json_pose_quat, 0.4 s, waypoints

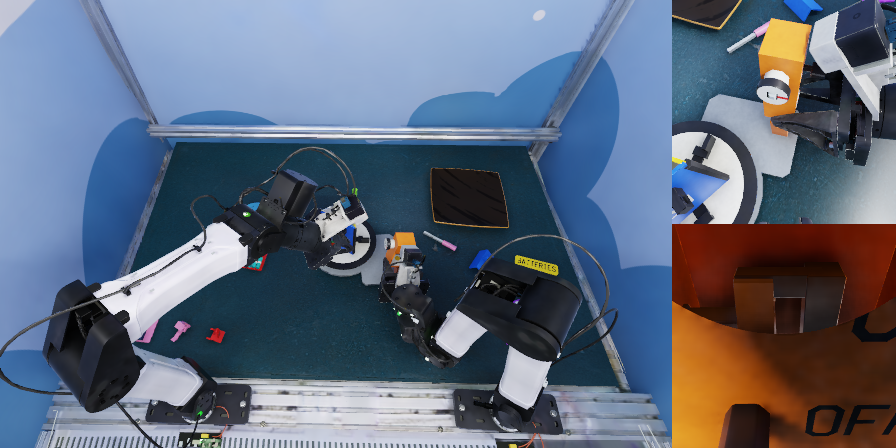R 300 -99 77, 96 12 -24, 10 -99 -11, 39. L 267 18 207, 24 -70 -67, -95 -32 0, 10. Camera -123 27 847, 57 2 -82, 2 -100 0
{"right": {"position": [0.300, -0.099, 0.077], "rotation": [0.074, -0.789, -0.004, -0.610], "gripper": 0.039}, "left": {"position": [0.267, 0.018, 0.207], "rotation": [0.235, 0.742, -0.535, 0.329], "gripper": 0.010}}

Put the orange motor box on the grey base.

{"right": {"position": [0.298, -0.095, 0.075], "rotation": [0.042, -0.791, -0.030, -0.610], "gripper": 0.027}, "left": {"rotation": [0.236, 0.741, -0.535, 0.330]}}
